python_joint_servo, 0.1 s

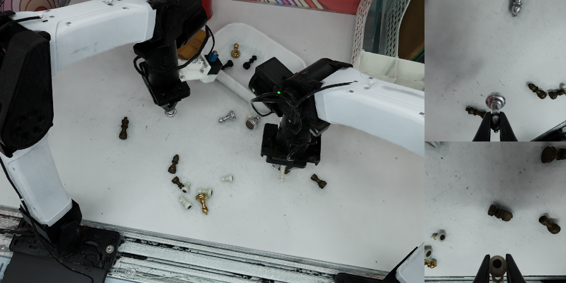R joints 46 100 69 -60 -1 46, 209 -84 74, -1 -1 -100, -1 -100 1, 17. L joints -26 102 78 -67 0 29, 290 164 102, 0 1 -100, -81 -59 0, 12. Camera -121 3 717, 48 8 -87, 17 -98 1
right.servo_j([0.806, 1.739, 1.209, -1.053, -0.012, 0.803])
right.gripper.move(0.017)
left.servo_j([-0.455, 1.776, 1.367, -1.161, -0.007, 0.505])
left.gripper.move(0.012)

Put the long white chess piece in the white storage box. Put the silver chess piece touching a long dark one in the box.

right.servo_j([0.762, 1.793, 1.317, -1.072, -0.005, 0.844])
right.gripper.move(0.000)
left.servo_j([-0.455, 1.844, 1.492, -1.169, -0.009, 0.480])
left.gripper.move(0.000)
